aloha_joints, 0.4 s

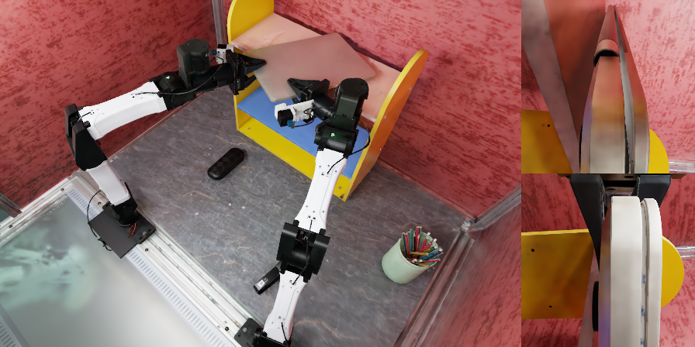R joints 19 125 137 -15 -63 -89, 469 22 431, 14 99 -4, 6 3 100, 15. L joints -17 90 91 -5 9 -92, 475 132 430, 90 -43 -7, 8 0 100, 15. Camera -75 -336 1007, 42 36 -84, 65 -76 0
[-0.297, 1.565, 1.590, -0.086, 0.151, -1.599, 0.17, 0.339, 2.190, 2.389, -0.259, -1.099, -1.558, 0.17]

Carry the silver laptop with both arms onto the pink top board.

[-0.295, 1.582, 1.574, 0.060, 0.111, -1.516, 0.00, 0.319, 2.191, 2.332, -0.060, -1.090, -1.546, 0.00]
